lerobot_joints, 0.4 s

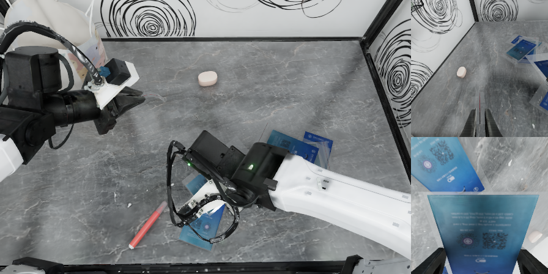R joints 57 91 64 -47 13 -76, 216 -42 115, 34 11 -93, 71 63 33, 79. L joints -12 75 56 -17 40 40, 343 132 246, 49 -75 -45, -87 -43 -23, 10. Camera 3 1 721, 47 -1 -88, 0 -100 1
{"right_j1.pos": 56.5, "right_j2.pos": 90.5, "right_j3.pos": 64.4, "right_j4.pos": -47.3, "right_j5.pos": 12.5, "right_j6.pos": -76.0, "right_grip.pos": 85, "left_j1.pos": -11.5, "left_j2.pos": 75.4, "left_j3.pos": 56.3, "left_j4.pos": -16.9, "left_j5.pos": 39.9, "left_j6.pos": 40.1, "left_grip.pos": 11}

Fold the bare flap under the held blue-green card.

{"right_j1.pos": 60.9, "right_j2.pos": 106.9, "right_j3.pos": 74.0, "right_j4.pos": -56.3, "right_j5.pos": 1.5, "right_j6.pos": -20.0, "right_grip.pos": 70, "left_j1.pos": -1.2, "left_j2.pos": 74.2, "left_j3.pos": 71.0, "left_j4.pos": -29.3, "left_j5.pos": 22.3, "left_j6.pos": 19.8, "left_grip.pos": 0}
